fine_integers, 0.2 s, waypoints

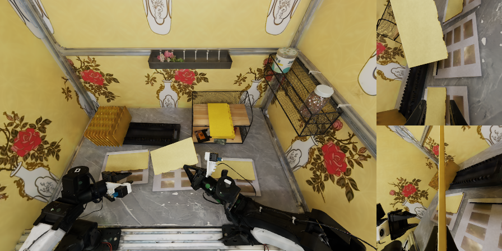R 216 -69 181, 66 75 -4, 45 -45 -77, 4. L 190 166 154, 53 -71 -47, -72 -9 -68, 28. Camera -76 -70 799, 64 -1 -77, -3 -100 -1
21582,-6941,18083,-17285,323,-10771,421,19046,16559,15402,16527,-20991,16093,2765

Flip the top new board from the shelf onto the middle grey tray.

22040,-6873,16282,-16914,3338,-9090,0,18858,14814,11349,18318,-18933,13368,2880
